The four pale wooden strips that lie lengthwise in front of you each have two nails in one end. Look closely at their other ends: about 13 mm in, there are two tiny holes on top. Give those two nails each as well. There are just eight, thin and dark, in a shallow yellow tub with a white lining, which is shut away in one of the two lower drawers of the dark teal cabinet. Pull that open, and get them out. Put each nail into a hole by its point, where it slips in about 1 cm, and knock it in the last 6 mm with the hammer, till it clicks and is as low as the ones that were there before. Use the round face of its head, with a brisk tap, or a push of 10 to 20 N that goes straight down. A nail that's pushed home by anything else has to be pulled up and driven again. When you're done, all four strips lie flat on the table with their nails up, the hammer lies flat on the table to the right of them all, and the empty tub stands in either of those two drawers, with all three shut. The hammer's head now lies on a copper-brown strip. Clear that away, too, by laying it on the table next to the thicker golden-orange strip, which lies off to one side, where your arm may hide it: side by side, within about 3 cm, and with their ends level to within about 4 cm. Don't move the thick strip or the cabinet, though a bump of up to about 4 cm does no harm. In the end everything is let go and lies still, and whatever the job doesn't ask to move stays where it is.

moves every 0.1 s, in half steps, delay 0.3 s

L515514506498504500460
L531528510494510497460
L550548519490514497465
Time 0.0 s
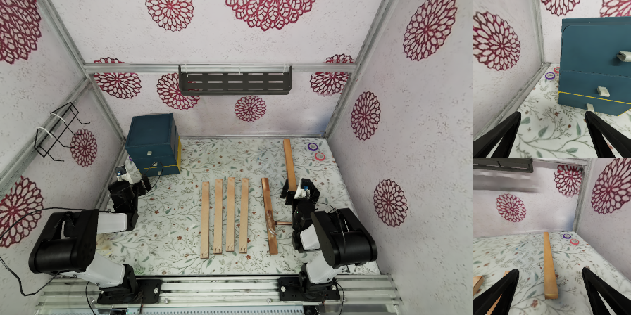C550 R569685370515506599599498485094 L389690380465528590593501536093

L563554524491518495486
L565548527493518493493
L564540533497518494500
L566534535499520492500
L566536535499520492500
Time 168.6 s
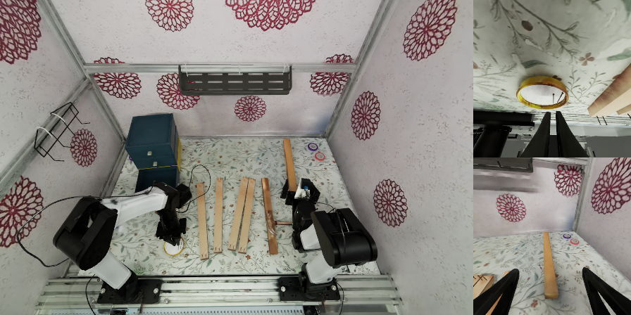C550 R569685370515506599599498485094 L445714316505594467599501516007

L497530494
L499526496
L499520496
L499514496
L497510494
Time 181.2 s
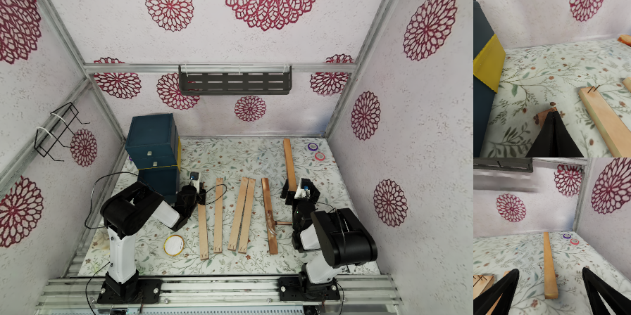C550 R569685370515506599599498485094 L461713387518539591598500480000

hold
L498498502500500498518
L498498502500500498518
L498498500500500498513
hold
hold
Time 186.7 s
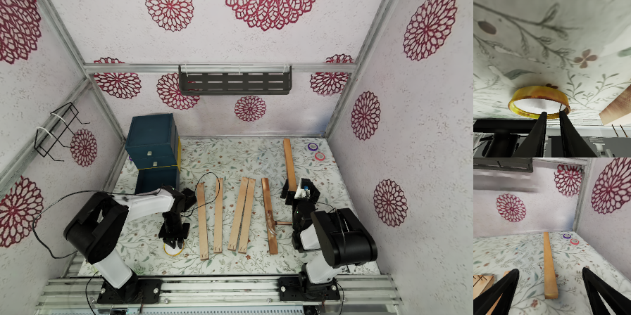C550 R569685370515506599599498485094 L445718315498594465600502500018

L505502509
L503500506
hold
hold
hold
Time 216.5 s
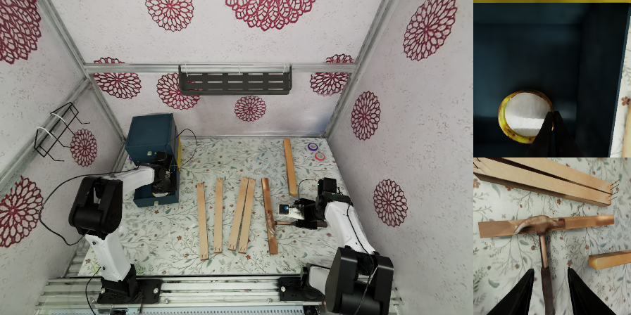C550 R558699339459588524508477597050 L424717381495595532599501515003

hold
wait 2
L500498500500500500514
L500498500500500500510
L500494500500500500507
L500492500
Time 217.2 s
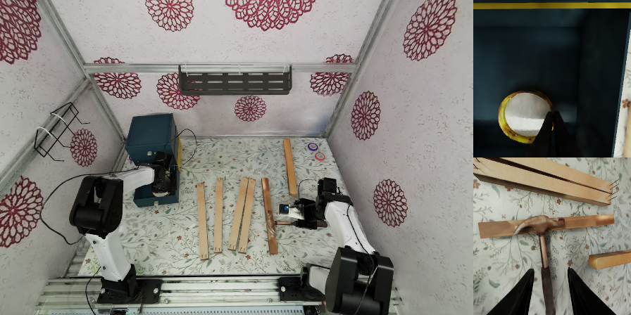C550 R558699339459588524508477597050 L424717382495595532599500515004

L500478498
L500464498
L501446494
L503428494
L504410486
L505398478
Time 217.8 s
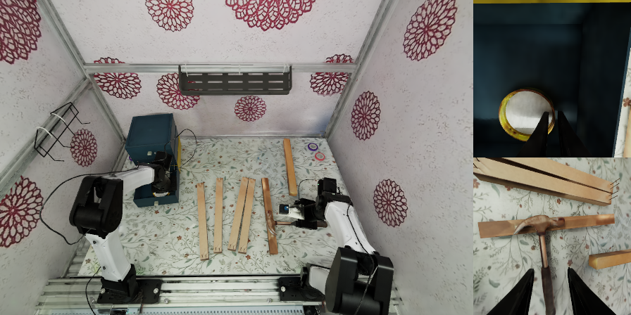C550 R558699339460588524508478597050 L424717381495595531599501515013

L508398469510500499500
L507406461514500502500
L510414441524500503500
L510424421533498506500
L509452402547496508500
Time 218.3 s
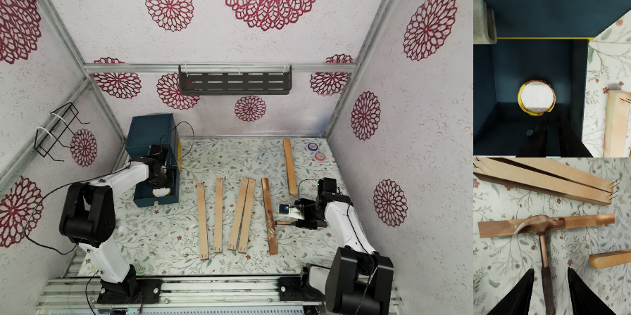C550 R558699339460588524508478597050 L423704379495594534599500515013

L506468406561494510500
L500496436559492508500
L498508471552490505500
L497522508542488502500
L499536520532490500500
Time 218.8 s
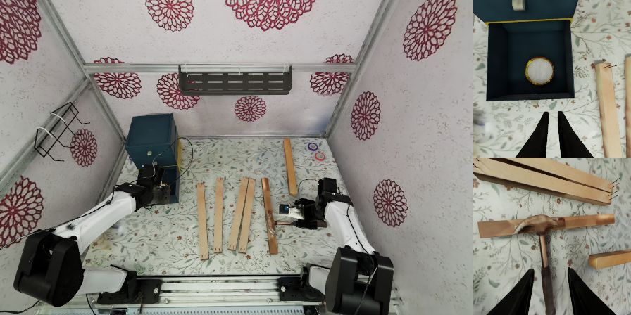C550 R558699339460588524508477597050 L426697358494585552599501510013

L502532531529492498500
L501526540525492497500
L501506555527494497500
L498490564527494497500
L494480576531496498500
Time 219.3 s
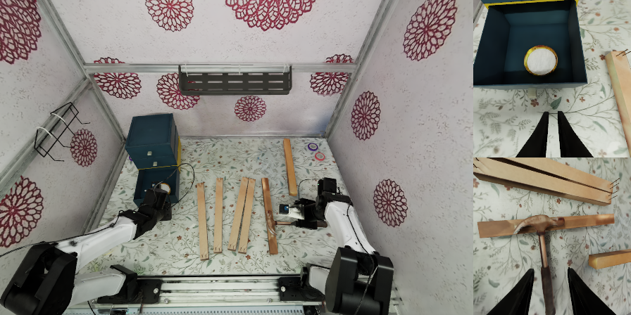C550 R558699339460588524508477597050 L425708354490577562599503512013

L489476581532496500500
L491470598538498501500
L494464610544500502500
R499514496500492500500 L494456622550500503500
R495530491500486500500 L495446630556502503500
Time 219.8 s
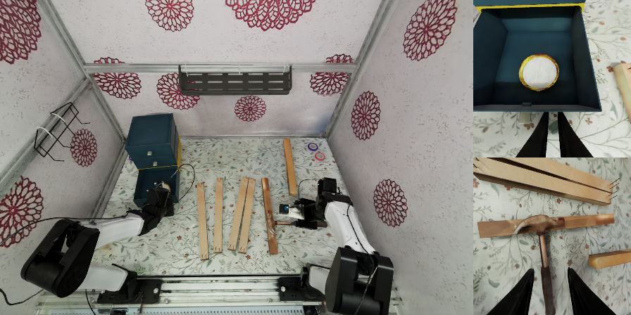C550 R558699339460588524508477597050 L424713364489572569599502514013

R492544487500482500500 L495440632558502502500
R488552484502480502500 L495436632558502502500
R487544492504482503500 L495438626556502501500
R486534500506484503500 L496438619554502501500
R483528506506488503500 L501442603546502500500
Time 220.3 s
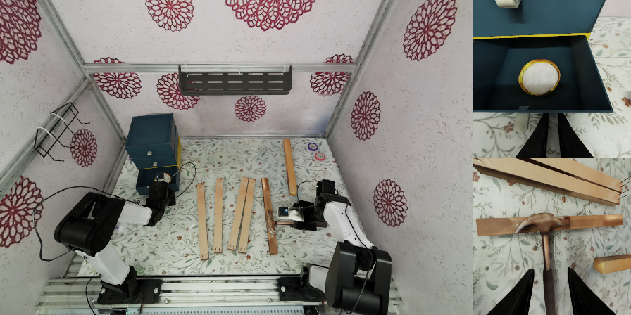C550 R558703338459589521504479598050 L421715381487559580599503515013

R479526507506492503500 L500446589538502499500
R477528505504494503500 L503450571531502498500
R479528507 L503454555525502497500
R481528508 L502462543520502499500
R481528508 L501468536516502498500
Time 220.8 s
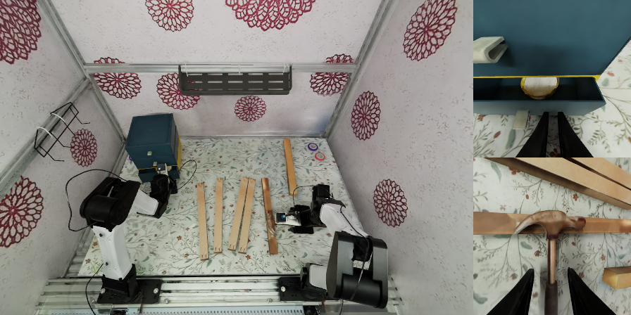C550 R556710338458589519497478598050 L419714398485544589599502515013

R485520504 L502470531514502498500
R492512503 L503472523514502498500
R496504501 L504472517512502498500
R496504497 L504472517512500498500
R497504496 L504472515512500498500
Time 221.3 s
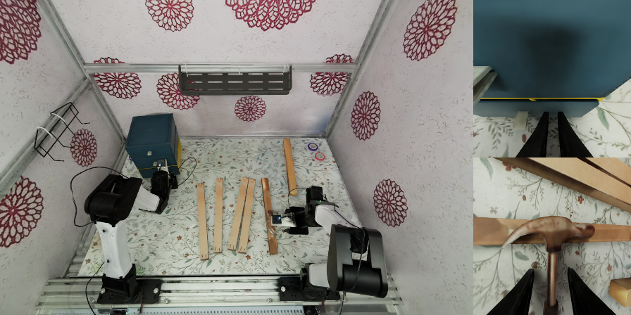C550 R553715339457588519496477597050 L419713403486539591599501515013

R495504493 L504472515512500498500
R495504493 L504474515510500497500
R497504494 L503480510508500499500
R498502498 L503482510508500499500
L503482510508500499500
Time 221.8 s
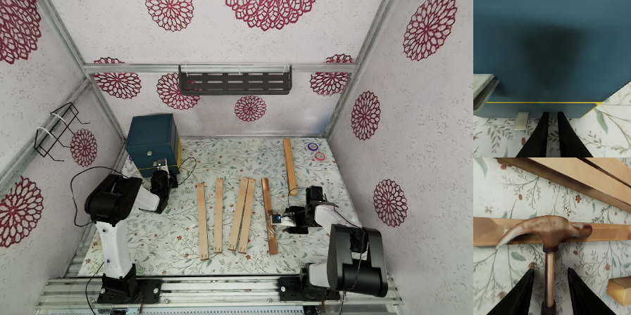C550 R553715339458588520497476597050 L419712404486538592599501515013

L503482510506500499500
L501484508506500499500
L501486506
L501490504
L502490502
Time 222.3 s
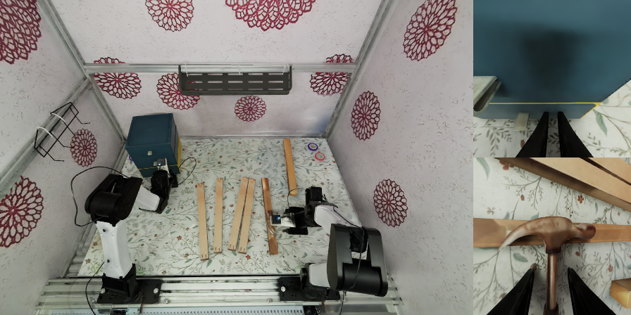C550 R553716339457588519497477597050 L419711405486537592599500514013

L502490502
L502492502
L502494502
L502496500
hold
hold
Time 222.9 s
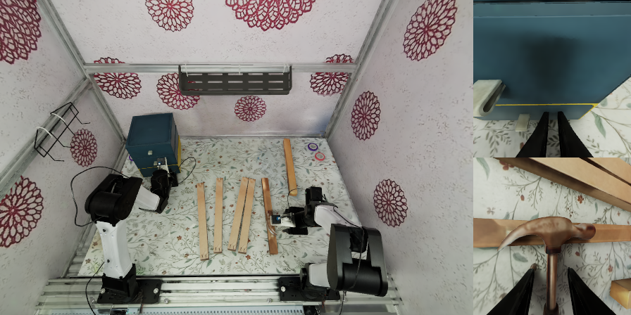C550 R553715339457588519497477597050 L419710405487535593599500514013

hold
R500500500500500500460 L503492476
R500500500500500500460 L506488452496500499500
R500500500500500500468 L508482426494504499500
R501500496500500500487 L513492405486508502500
R501500496500500500487 L519510406477530505500
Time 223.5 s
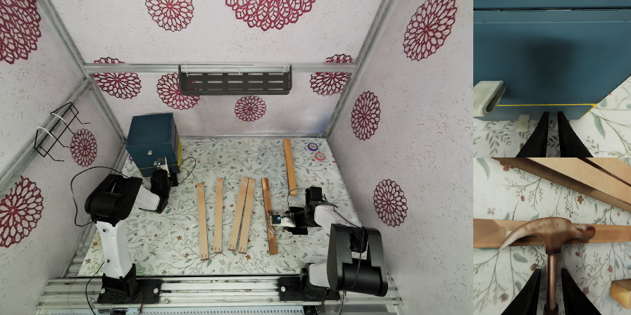C550 R552715339457588520497477597013 L419707405487533594599499514013

R501500496500500500487 L526526413469550508500
R501476496 L537538420462574513500
R499452496 L541548421457590519500
R499422496 L553558416453604520500
R499396510 L565564408449612519500
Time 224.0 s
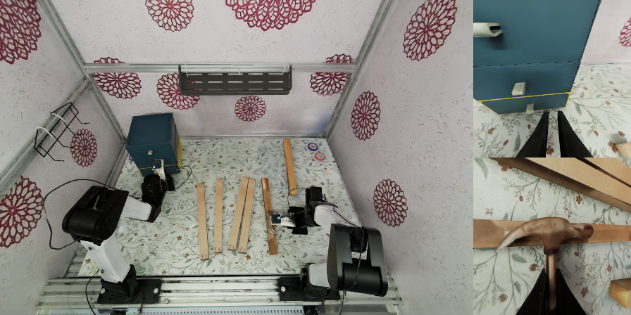C550 R552715339457588520497477597013 L423697394500530595600499500013

R498384528507504505490 L571558406450614516500
R494390531507508509490 L572554399452612514500
R482406542499528522490 L564554394453598508500
R471414555495548536490 L557558390453582504500
R460416577493568552490 L542566399456556500500
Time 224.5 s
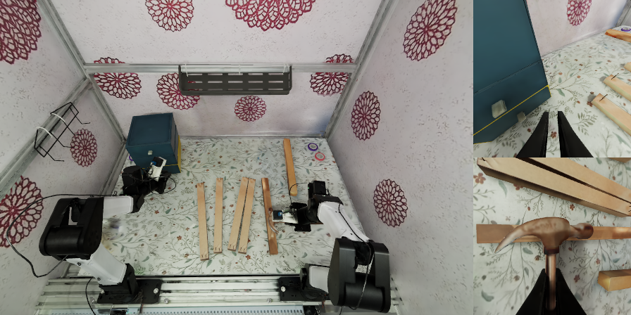C550 R553704338458589517497480598013 L429694390543544579585511448013

R451412596492580561490 L530572409456534496500
R446410606489582569490 L518566422461520493500
R443404613488582575490 L512554437467512492500
R439396613487576581490 L511546445471508492500
R439392611487572585490 L509542451471506492500
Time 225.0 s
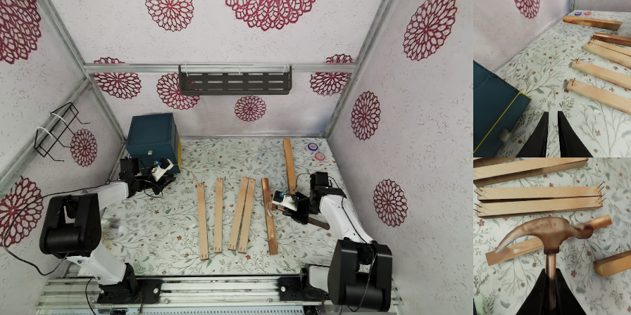C550 R550696345450584523533494594013 L436695384564554555559511420013

R438392605485566587490 L508540455473504492500
R436392601482558588490 L505536460474502495500
R436398588478550592490 L504526468480500497500
R435404578474544593490 L503516476486500498500
R435416562468534593490 L502510486492500499500
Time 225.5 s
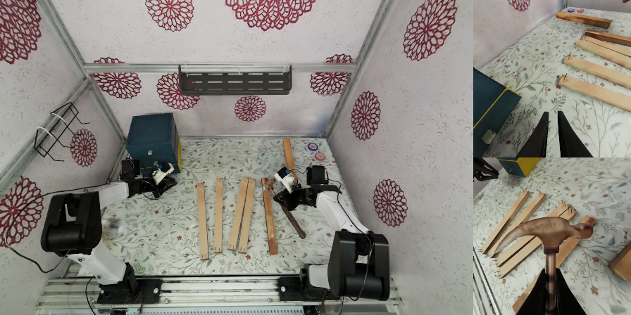C550 R542689358435566538572538559013 L437699379567557547555503417013

R436418554464526592490 L501504494
R440420544464518588490
R443420537467512584490
R449424532481504568490
R458428529495500554490
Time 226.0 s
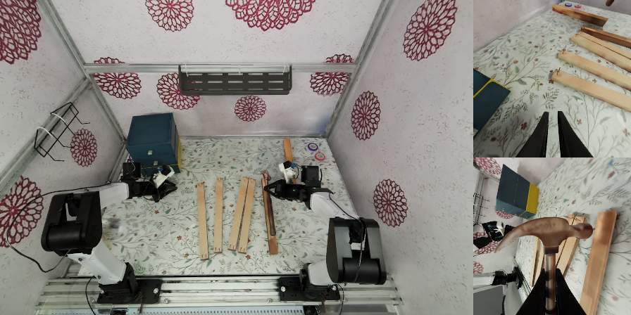C550 R533688364422547541557580517013 L438702376568559543555497417013

R466434528513496538490
R472440527525496527490
R477452525532494516490
R477460523535494511490
R483452524537492507490
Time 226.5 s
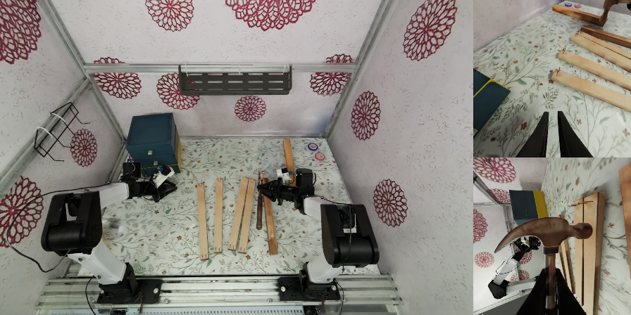C550 R526691365413530539526595484013 L438702376568559543555497417013

R487444524540494505490
R491436525540494505490
R491434525540494505490
R491438523538494505490
R491440521538494503490
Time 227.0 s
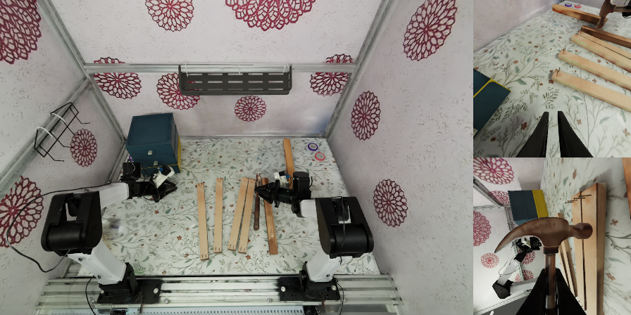C550 R524694365412529538523596482013 L438702376568559543555497417013

R491444519536494503490
R493450519532494502490
R496456518528496502490
R498462518524498501490
R500470514518500500490
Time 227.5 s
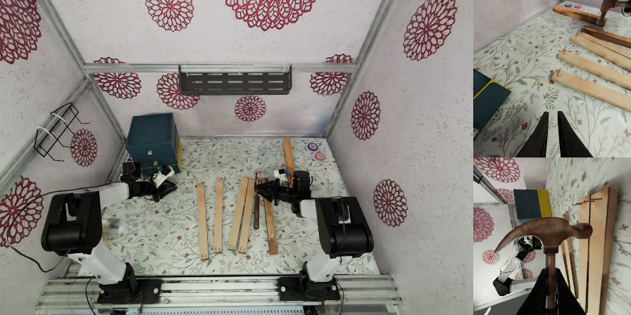C550 R523691366411525538522597488013 L437702376568559544555498417013

R501482510512500500490
R501490504506502499490
R502496502
hold
hold
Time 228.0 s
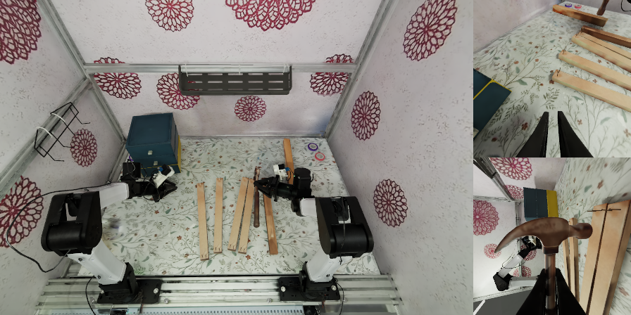C550 R523686368410520539521598499013 L437702376568559544555498417013

R500478518518502500490
R496460534536502501490
R495488538526502499490
R497528536508502499490
R501624538472504498490
R501702540446504497490
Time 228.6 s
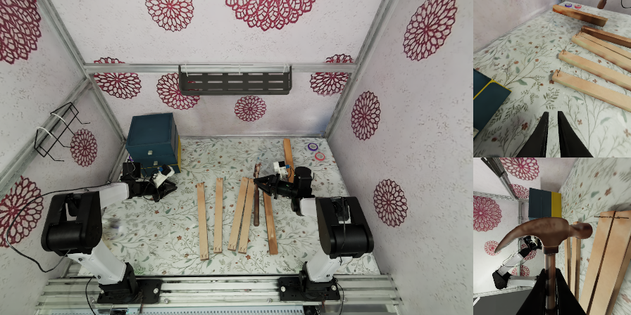C550 R522683370410516540521598508013 L437702376568559544555498417013

R502622518464504497490
R503504490496504499490
R503418474514504500490
R504398470520504501490
R489420478516504502490
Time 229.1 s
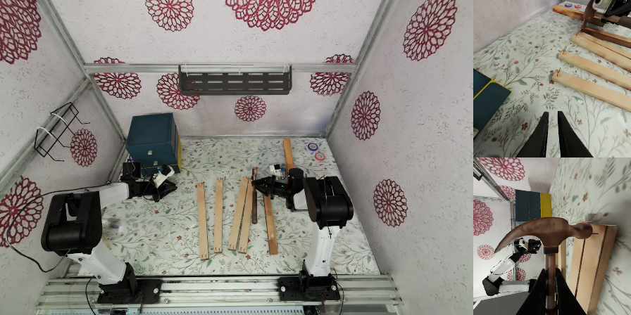C550 R522699377410519538521598501013 L437702376568559544555498417013

R476458483504504503490
R477530493484504502490
R490576503470506500490
R503652523450510497490
R507720537432512493490
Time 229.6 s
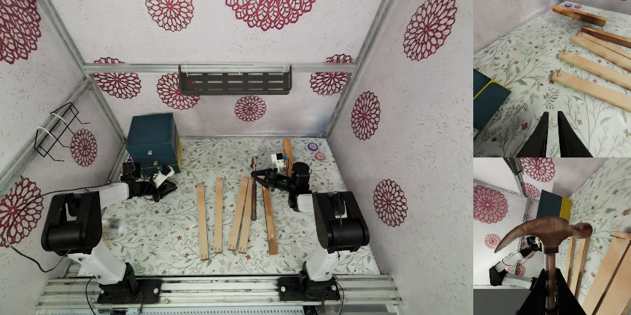C550 R519678374409510540520596521013 L437702376568559544555498417013

R509634523456512496490
R512510500490510499490
R510418483512508502490
R509398475518506502490
R498428484512506504490
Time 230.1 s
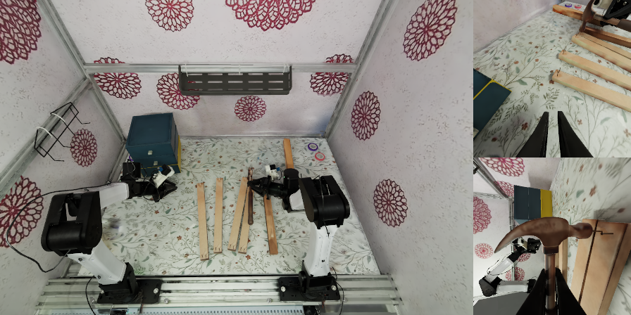C550 R517699377409519537522598502013 L437702376568559544555498417013

R491472491498506502490
R484508498488506502490
R479512503486508502490
R489512507488508500490
R499512508490510501490
